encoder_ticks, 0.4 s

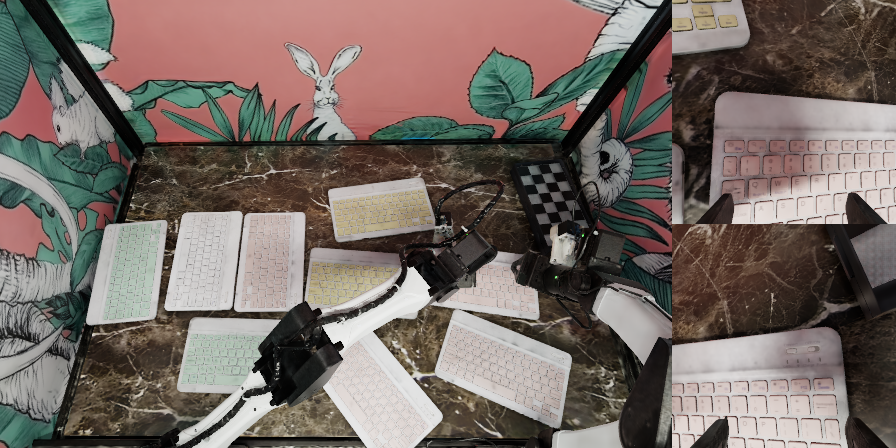R joints -17 95 49 -17 -17 5, 361 -368 50, 50 13 -85, -25 -93 -29, 66. L joints -55 148 131 -40 -13 -50, 373 -196 54, 47 -32 -82, -12 -95 30, 66. Camera 38 31 865, 48 2 -88, 0 -100 -2
1856,3124,2600,1858,1859,2101,66,1421,3733,3537,1596,1895,1483,66

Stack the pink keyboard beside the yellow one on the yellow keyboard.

1841,3120,2582,1874,1889,2096,66,1429,3744,3537,1574,1861,1483,66
